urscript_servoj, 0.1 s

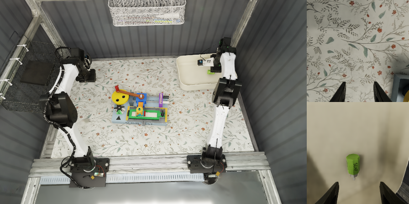R joints -14 144 139 -61 -5 -99, 569 -427 94, 42 -1 -91, 91 -6 42, 63. L joints 3 112 101 -58 1 3, 460 322 146, 36 0 -93, -1 -100 0, 38. Camera -182 -48 959, 50 1 -86, -3 -100 -3
servoj([-0.2405, 2.5047, 2.4314, -1.0677, -0.0877, -1.7289]) # right
rq_move(81) # right
servoj([0.0515, 1.9544, 1.7640, -1.0054, 0.0253, 0.0458]) # left
rq_move(150) # left

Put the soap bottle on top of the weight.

servoj([-0.2394, 2.5480, 2.4625, -1.0960, -0.0778, -1.7405]) # right
rq_move(79) # right
rq_move(149) # left
